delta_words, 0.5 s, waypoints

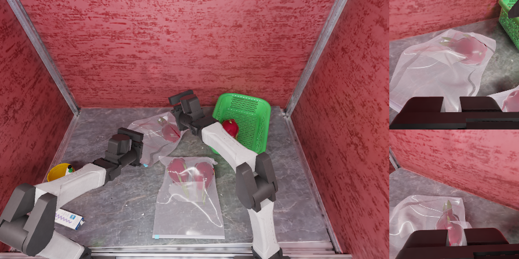R -56 711 626, -44 52 74, 86 0 51, 0. L -221 797 512, 27 57 78, 94 1 -33, 0. Camera 886, 1 77 64, 100 -1 0

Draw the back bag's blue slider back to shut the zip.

R left 52 down 31 away 34 tipaway 2 ccw 2 tipleft 1 L left 8 up 14 near 13 tipnear 4 cw 5 tipright 2 open 13
